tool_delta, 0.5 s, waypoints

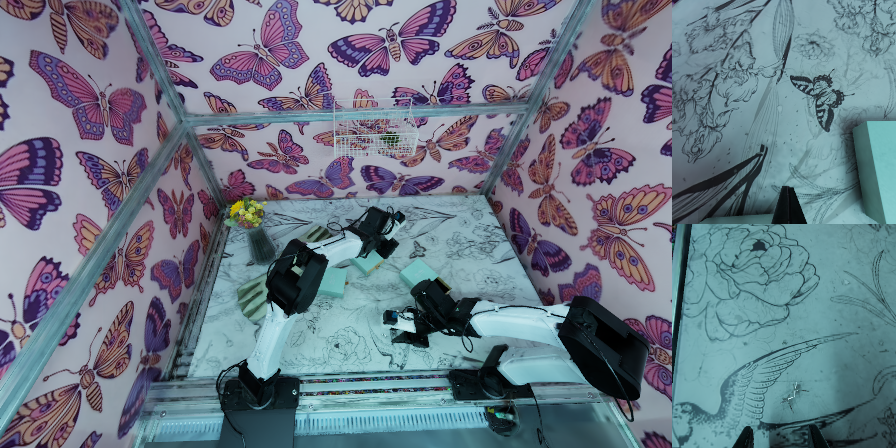R 153 833 287, -63 78 1, 3 1 100, 35. L 171 780 579, 56 71 43, 61 0 -79, 0. Camera 872, -2 76 65, 100 2 0

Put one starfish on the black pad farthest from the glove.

R500500500500500500499 L495500511499498501500
